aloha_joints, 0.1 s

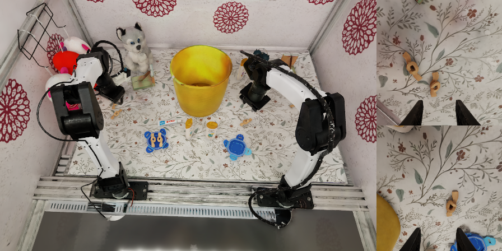R joints 19 106 84 -64 1 66, 345 -184 99, 12 1 -99, -71 -70 -10, 40. L joints 12 107 83 -63 3 41, 354 374 91, 8 -3 -100, -49 -87 -1, 39. Camera -190 34 873, 49 3 -87, 5 -100 -1
[0.203, 1.859, 1.450, -1.100, 0.048, 0.713, 0.42, 0.333, 1.846, 1.464, -1.117, 0.020, 1.143, 0.43]

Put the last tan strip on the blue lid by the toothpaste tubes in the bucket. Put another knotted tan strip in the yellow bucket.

[0.248, 1.892, 1.409, -1.102, -0.003, 0.785, 0.43, 0.329, 1.892, 1.409, -1.143, -0.018, 1.247, 0.43]
